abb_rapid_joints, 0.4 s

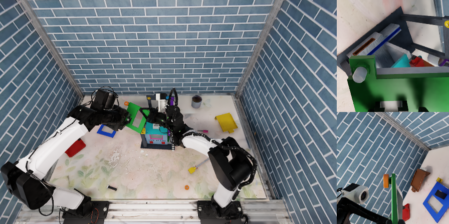R joints 36 97 59 38 -24 53, 378 47 273, 51 86 -1, 51 -31 -80, 6. L joints -27 85 84 -51 4 -86, 344 121 250, 52 -34 -79, 67 -40 62, 40. Camera -120 -86 875, 63 1 -78, 0 -100 -2
T_ROB_R: MoveAbsJ [36.3,97.4,59.1,38.1,-23.7,52.9], vmax, fine, tool0;
T_ROB_R: g_MoveTo 5.8;
T_ROB_L: MoveAbsJ [-26.6,84.8,84.2,-51.3,4.2,-86.4], vmax, fine, tool0;
T_ROB_L: g_MoveTo 40.4;

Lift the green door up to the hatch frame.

T_ROB_R: MoveAbsJ [36.3,97.4,59.1,38.4,-23.7,52.9], vmax, fine, tool0;
T_ROB_R: g_MoveTo 0.0;
T_ROB_L: MoveAbsJ [-26.0,83.4,85.7,-55.0,4.3,-85.9], vmax, fine, tool0;
T_ROB_L: g_MoveTo 41.5;
